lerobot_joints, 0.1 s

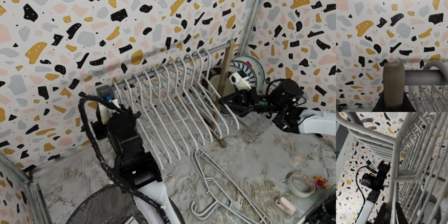R joints 13 97 64 46 -47 84, 429 -80 350, 49 86 16, 33 -1 -94, 13. L joints -7 105 99 4 -3 0, 568 250 416, 100 -7 -1, -7 -100 -1, 17. Camera 134 338 870, 52 -37 -77, -56 -83 1
{"right_j1.pos": 13.2, "right_j2.pos": 97.0, "right_j3.pos": 64.0, "right_j4.pos": 45.8, "right_j5.pos": -46.7, "right_j6.pos": 83.9, "right_grip.pos": 14, "left_j1.pos": -7.3, "left_j2.pos": 104.7, "left_j3.pos": 98.6, "left_j4.pos": 4.3, "left_j5.pos": -2.6, "left_j6.pos": 0.4, "left_grip.pos": 18}

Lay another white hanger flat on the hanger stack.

{"right_j1.pos": 13.1, "right_j2.pos": 98.0, "right_j3.pos": 64.6, "right_j4.pos": 44.8, "right_j5.pos": -45.3, "right_j6.pos": 83.9, "right_grip.pos": 13, "left_j1.pos": -7.3, "left_j2.pos": 104.7, "left_j3.pos": 98.6, "left_j4.pos": 4.3, "left_j5.pos": -2.6, "left_j6.pos": 0.4, "left_grip.pos": 0}
